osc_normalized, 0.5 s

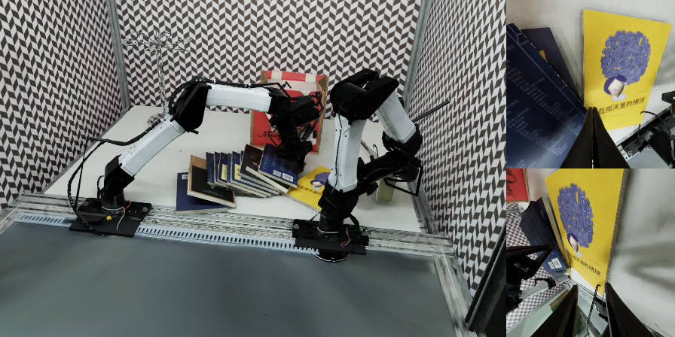R 153 -331 53, 22 69 -69, -37 -59 -72, 35. L 232 -207 55, 8 -32 -94, -52 -82 24, 0. Camera -891 -226 733, 84 13 -52, 15 -99 1

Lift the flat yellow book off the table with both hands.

[-0.056, 0.061, -0.024, -0.076, 0.055, -0.004, 0.27, -0.036, -0.140, -0.047, -0.065, 0.110, 0.412, 1.00]
